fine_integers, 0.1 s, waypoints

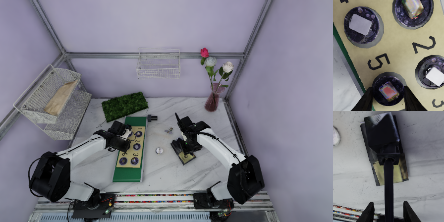R 226 -188 123, 8 2 -100, 29 -96 0, 41. L 283 185 67, 29 -12 -95, -40 -92 -1, 43. Camera -126 -59 897, 63 -1 -77, -1 -100 0
22604,-18761,12312,-30975,-4537,-1360,4061,28335,18475,6660,29806,-6184,4880,4257

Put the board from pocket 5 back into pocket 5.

22604,-18761,13112,-30904,-4680,-1573,4164,28278,18415,6613,29832,-6185,4729,5758
